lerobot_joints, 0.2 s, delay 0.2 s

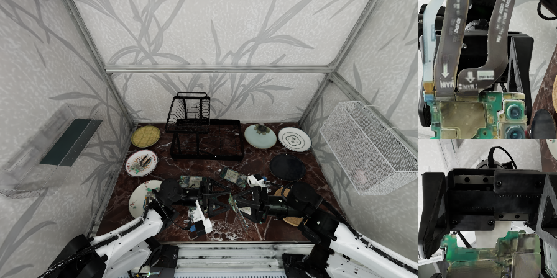R joints 47 54 31 16 -40 96, 135 0 267, 4 99 -10, -21 -9 -97, 60. L joints -33 62 18 52 59 69, 149 33 253, -4 -100 7, -24 -6 -97, 94. Camera -42 80 795, 64 4 -77, 6 -100 0
{"right_j1.pos": 46.9, "right_j2.pos": 54.0, "right_j3.pos": 30.6, "right_j4.pos": 15.7, "right_j5.pos": -40.2, "right_j6.pos": 96.5, "right_grip.pos": 63, "left_j1.pos": -33.0, "left_j2.pos": 61.7, "left_j3.pos": 18.2, "left_j4.pos": 51.8, "left_j5.pos": 58.8, "left_j6.pos": 69.3, "left_grip.pos": 99}

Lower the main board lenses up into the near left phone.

{"right_j1.pos": 46.9, "right_j2.pos": 54.0, "right_j3.pos": 30.6, "right_j4.pos": 15.7, "right_j5.pos": -40.2, "right_j6.pos": 96.5, "right_grip.pos": 56, "left_j1.pos": -33.9, "left_j2.pos": 61.5, "left_j3.pos": 19.6, "left_j4.pos": 50.6, "left_j5.pos": 56.8, "left_j6.pos": 70.6, "left_grip.pos": 57}
